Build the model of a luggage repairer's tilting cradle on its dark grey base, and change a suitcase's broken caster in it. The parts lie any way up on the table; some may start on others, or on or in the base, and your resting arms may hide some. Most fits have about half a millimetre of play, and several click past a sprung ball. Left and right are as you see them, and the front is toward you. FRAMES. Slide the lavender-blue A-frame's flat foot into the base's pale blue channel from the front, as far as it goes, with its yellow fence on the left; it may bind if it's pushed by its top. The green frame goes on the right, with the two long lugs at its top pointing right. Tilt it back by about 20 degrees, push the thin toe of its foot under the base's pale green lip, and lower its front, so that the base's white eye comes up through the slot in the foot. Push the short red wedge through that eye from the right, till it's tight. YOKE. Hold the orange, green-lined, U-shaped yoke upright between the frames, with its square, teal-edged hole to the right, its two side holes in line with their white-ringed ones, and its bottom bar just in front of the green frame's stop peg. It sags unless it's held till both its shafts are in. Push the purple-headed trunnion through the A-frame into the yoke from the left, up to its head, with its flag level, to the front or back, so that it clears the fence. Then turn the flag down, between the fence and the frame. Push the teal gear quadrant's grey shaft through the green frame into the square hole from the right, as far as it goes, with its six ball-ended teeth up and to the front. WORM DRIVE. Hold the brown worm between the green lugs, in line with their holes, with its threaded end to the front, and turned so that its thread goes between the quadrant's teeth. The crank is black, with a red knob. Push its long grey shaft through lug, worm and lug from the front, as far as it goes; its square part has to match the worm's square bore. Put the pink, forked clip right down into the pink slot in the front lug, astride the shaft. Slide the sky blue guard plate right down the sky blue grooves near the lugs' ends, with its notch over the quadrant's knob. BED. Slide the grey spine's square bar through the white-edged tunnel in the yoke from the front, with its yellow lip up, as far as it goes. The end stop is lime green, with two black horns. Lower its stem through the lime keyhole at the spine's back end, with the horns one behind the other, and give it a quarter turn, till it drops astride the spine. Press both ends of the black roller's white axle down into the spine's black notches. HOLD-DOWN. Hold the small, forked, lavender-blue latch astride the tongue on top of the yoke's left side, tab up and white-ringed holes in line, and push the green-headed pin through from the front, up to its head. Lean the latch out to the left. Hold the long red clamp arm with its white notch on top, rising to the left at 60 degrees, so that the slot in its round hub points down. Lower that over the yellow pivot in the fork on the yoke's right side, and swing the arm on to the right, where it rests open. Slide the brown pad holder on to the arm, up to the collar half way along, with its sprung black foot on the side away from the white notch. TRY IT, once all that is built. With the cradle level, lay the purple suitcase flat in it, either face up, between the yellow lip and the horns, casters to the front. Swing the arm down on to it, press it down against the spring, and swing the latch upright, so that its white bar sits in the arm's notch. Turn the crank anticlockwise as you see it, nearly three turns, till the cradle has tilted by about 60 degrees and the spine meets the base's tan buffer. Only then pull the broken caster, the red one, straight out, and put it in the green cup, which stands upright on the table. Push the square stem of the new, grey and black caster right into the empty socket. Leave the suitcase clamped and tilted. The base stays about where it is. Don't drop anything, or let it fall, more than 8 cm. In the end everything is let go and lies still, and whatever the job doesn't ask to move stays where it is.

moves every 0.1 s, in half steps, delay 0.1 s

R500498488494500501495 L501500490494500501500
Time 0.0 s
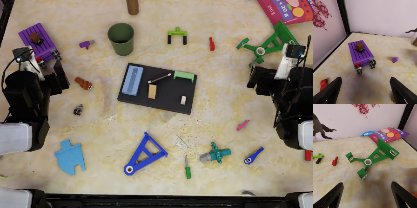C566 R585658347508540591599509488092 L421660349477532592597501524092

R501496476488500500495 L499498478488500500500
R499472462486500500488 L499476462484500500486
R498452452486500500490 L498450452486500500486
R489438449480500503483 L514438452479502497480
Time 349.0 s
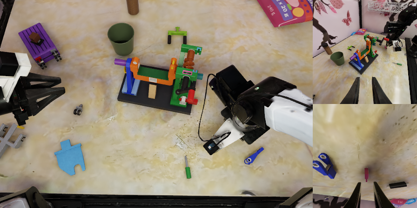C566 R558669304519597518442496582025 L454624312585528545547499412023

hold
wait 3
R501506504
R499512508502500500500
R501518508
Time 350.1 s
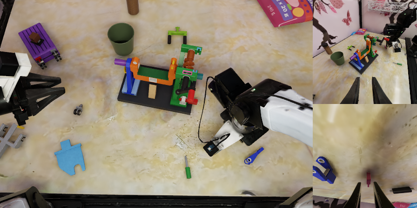C566 R559673304520597516442499582025 L454624312585528545547499412023

R502516514
R502518512
R502518512
R501518510
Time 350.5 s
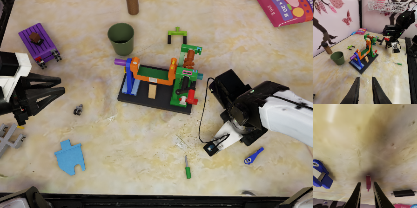C566 R560675304520597516443498582025 L454624312585528545547499412023

R503518510
R503512510
R501508510
R497502510
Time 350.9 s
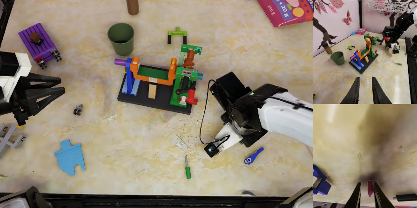C566 R560678304520597516443498582025 L454624312585528545547499412023

R497502508
R499502506
R499502506
R499502504
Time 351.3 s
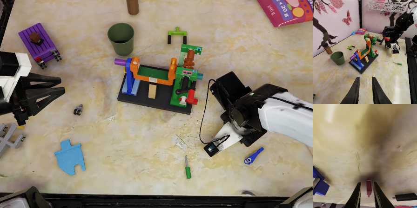C566 R560678305519597517442497582025 L454624312585528545547499412023

R501500504
hold
R500500502498500500475
R500500500498500500475
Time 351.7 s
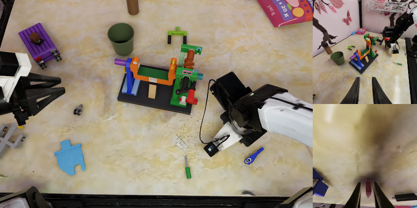C566 R560678305519597517442497582017 L454624312585528545547499412023

R500500500498500500491
R499500496498500498495
R503502492496500499495
R503502490494500499493
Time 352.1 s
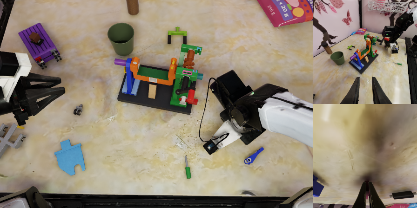C566 R560678307519596520442494581008 L454624312585528545547499412023

R503502490494500499492
R503502490496500499492
R506482485494500497492
R509462479489500495492
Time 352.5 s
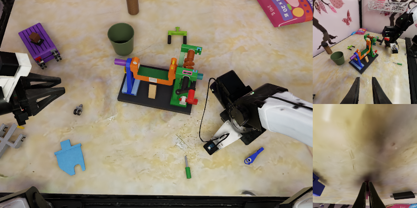C566 R560678306519596519442496581008 L454624312585528545547499412023

R503442492496500499492
R490426517509500505492
R487438526515500506492
R491458521513500506492
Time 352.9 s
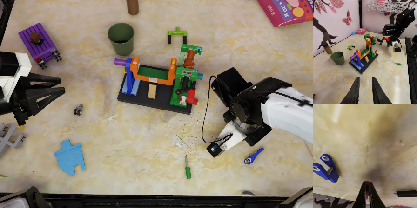C566 R561672303522597512442503581008 L454624312585528545547499412023

R494476515511500505492
R494480517511500505492
R491480521513500504492
R491480523513500504492
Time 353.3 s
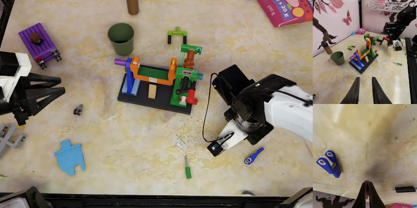C566 R561671303522597512442503581008 L454624312585528545547499412023

R491482523513500504492
R492486519511500505492
R496492513508500503492
R497498508
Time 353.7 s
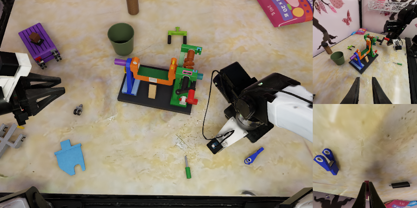C566 R560668304520597515442499582008 L454624312585528545547499412023

R497500506
R499502504
hold
hold
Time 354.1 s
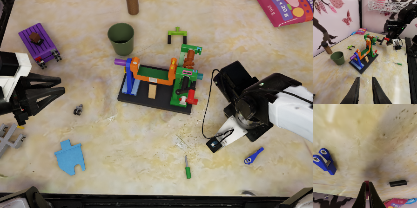C566 R560668305519597517442497581008 L454624312585528545547499412023

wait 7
R500486500
R499470504502500500492
R492436515509500505492
R489408522513500508492
R488378520520500512492
R492364515520500512492
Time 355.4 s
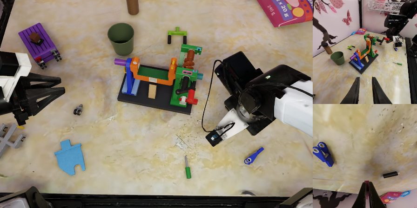C566 R558659309516596523442490581008 L454624312585528545547499412023

R500358502520500512492
R505358493520502512492
R505360479521504520492
R503360473521506525492
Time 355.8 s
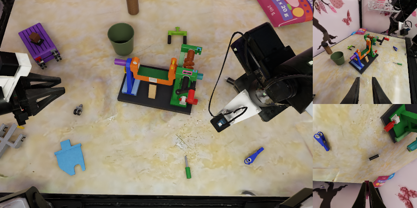C566 R556635312508592537444473578008 L454624312585528545547499412023

R472370487521514552492
R438378504520522578492
R405418530509528598492
R380448552502530611492
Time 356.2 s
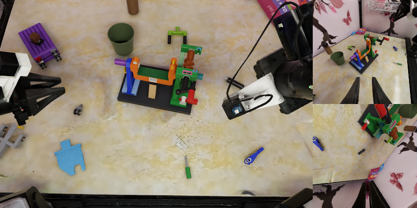C566 R553614311490586550459451577008 L454624312585528545547499412023

R369466565491528616492
R366474570483522617492
R371472567475516616492
R377462562471510617492
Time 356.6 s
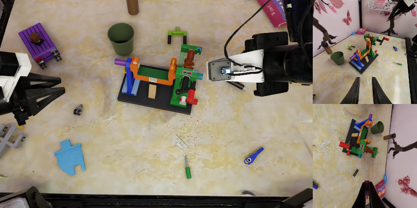C566 R539611319458576550498445583008 L454624312585528545547499412023

R389448549467500617492
R398440537464492615492
R418438523461482608492
R433436513461474602492
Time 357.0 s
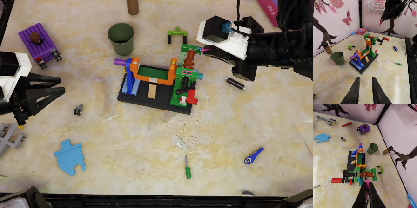C566 R527610327427555541527469591008 L454624312585528545547499412023

R455478508470474582492
R468520504480476563492
R479550497489482540492
R486552498499488522492
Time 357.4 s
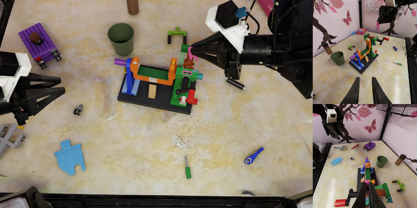C566 R522614329410533528529498596008 L454624312585528545547499412023

R492528499506492513492
R494514501509494511492
R494506501507494509492
R496508499505494507492
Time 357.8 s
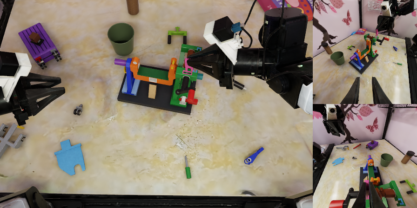C566 R522622329408529526527502596008 L454624312585528545547499412023

R496502499503494508492
R496498499503494508492
R496494499503494508492
R496494499503494506492
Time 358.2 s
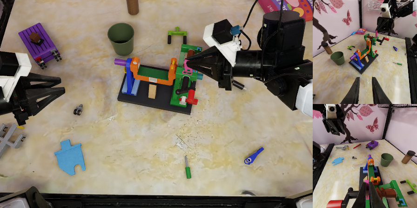C566 R522624329408529525527501596008 L454624312585528545547499412023

R498496496503496506492
R498496496503496506492
R498496496503496506492
R498494498
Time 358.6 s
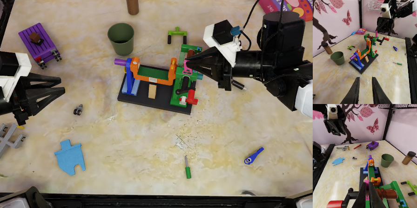C566 R521624329407527525526501597008 L454624312585528545547499412023

R498496500
hold
hold
hold
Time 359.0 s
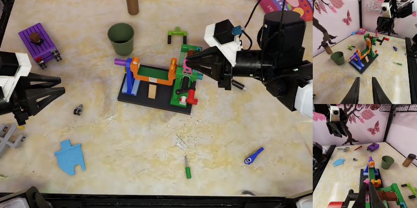C566 R521623329406525524525500597008 L454624312585528545547500412023

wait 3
R502498502502500504492
R502494504505500509492
R502500504503500510492
R502502502503500510492
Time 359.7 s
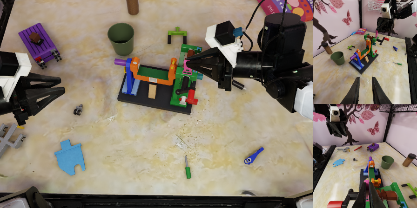C566 R522624329406524524525501597008 L454624312585528545547500412023

R502500502503500508492
R502496502503500506492
R500492502
R498492502
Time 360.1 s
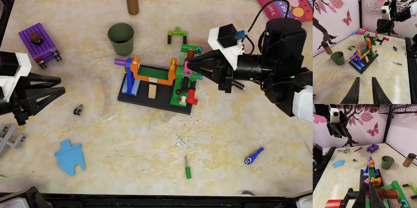C566 R522625329405521524525502597008 L454624312585528545547500412023

R498494500
R498496500
hold
hold
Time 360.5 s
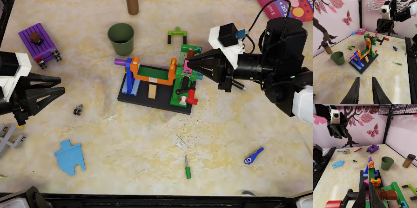C566 R522624329405520525525501597008 L454624312585528545547500412023

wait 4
R500500500502498500492
R500502500
R500504500
R500504500504500501492
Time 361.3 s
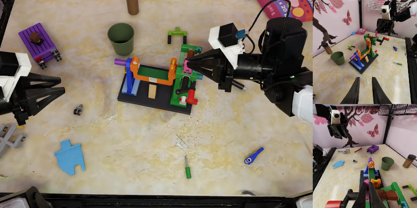C566 R522624329405520524525502597008 L454624312585528545547500412023

hold
R500506500
R500506502
R500510500
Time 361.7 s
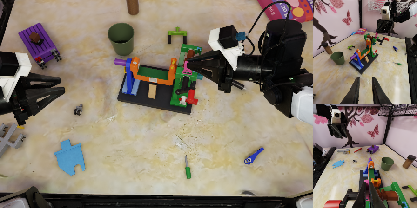C566 R522625329405519524525500597008 L454624312585528545547500412023

R500512500
R500512500
R500516502
R500520502
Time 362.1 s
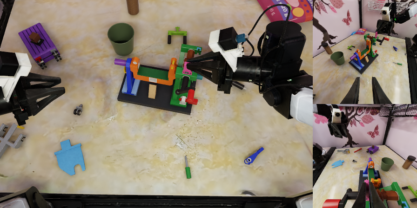C566 R522625329405518524524499597008 L454624312585528545547500412023

R502522502
R502528504496502499492
R502532504494504497492
R502536504489506495492
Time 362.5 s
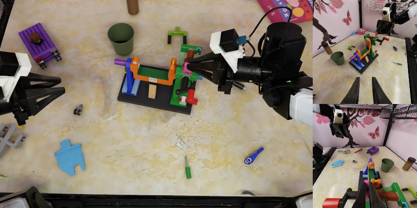C566 R522626329404516523523497597008 L454624312585528545547500412023

R500500500500500500492
R500500500
R500490500
R500490500
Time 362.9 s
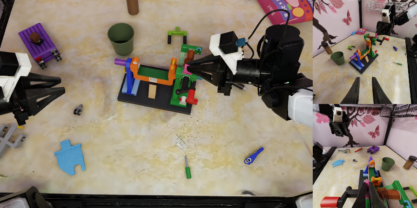C566 R522628329404516523523498597008 L454624312585528545547500412023

R498490500500502500492
R496490499496502499492
R496486499496502499492
R496482501496504497492
R496482501
R496482499
R496484499
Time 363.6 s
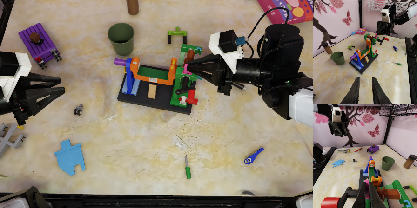C566 R522627329404518524524500597008 L454624312585528545547500412023

R496484499
R496484499
R496484499
R496486499
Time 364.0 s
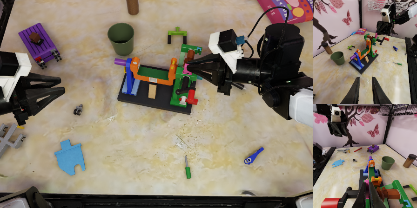C566 R522627329405518524525500597008 L454624312585528545547500412023

R498492498
hold
hold
hold
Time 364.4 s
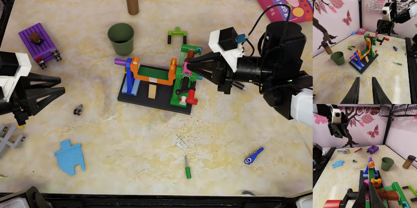C566 R522625329405518524525500597008 L454624312585528545547500412023

R498504500
R498506502
R498508502498500500492
R498510502
R498514502
R498518502
R498522502
R498524502
R500530500
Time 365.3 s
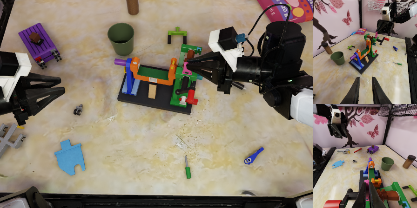C566 R522625329405518525525500597008 L454624312585528545547500412023

R500534500498498500492
R500500500500500500492
hold
hold
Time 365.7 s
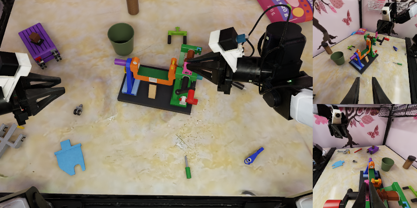C566 R522625329405518524525500597008 L454624312585528545547500412023

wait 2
R500504500
R500506500
R502508502498502500492
R504510503
R504512501496502501492
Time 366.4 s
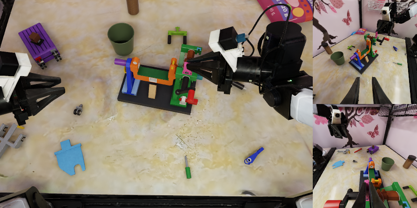C566 R522625329405518524525501597008 L454624312585528545547500412023

R504514501
R506518501496504501492
R506520501
R506522501
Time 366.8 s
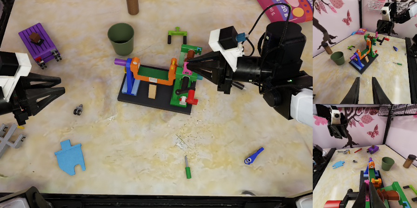C566 R522625329405518525525502597008 L454624312585528545547500412023

R506524501
R506528501
R506530501
R506534501
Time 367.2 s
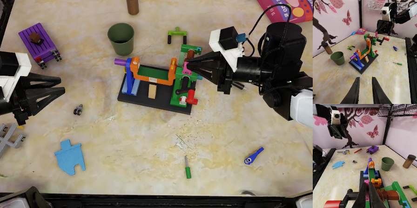C566 R522625329405517525526501597008 L454624312585528545547500412023

R506536501
R506540501494502499492
R506542501492502497492
R504546501492502497492
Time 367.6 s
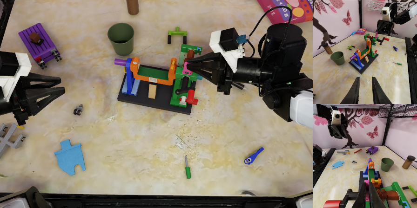C566 R522625329405516525526500597008 L454624312585528545547500412023

R504550501492502497492
R506554501490502497492
R506558501485504496492
R506562499483504494492
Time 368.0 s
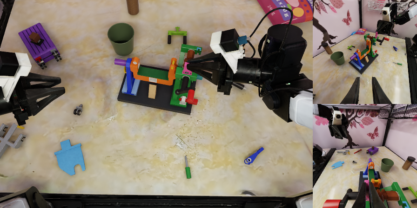C566 R522626329404515525525499597008 L454624312585528545547500412023

R506564499481504492492
R506554497483504494492
R505544495487504496492
R507546495487504496492
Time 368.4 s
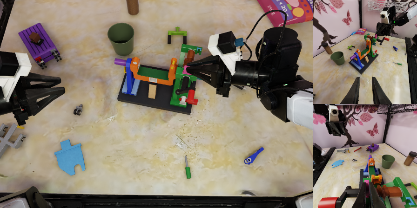C566 R522630329405518525526503596008 L454624312585528545547500412023

R507548495485504494492
R507548495485504494492
R507548495485504494492
R507548495485504494492
R507548495485504494492
R507548495485504494492
R507548493485502496492
